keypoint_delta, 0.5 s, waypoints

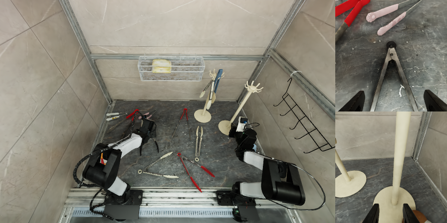R 446 729 500, 14 24 96, 99 -3 -14, 33. L -135 800 489, -7 76 64, 99 -2 13, 78. Camera 885, 1 77 64, 100 -1 0

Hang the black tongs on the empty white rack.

R510487506504477506512480501 L505513499494505499486501489
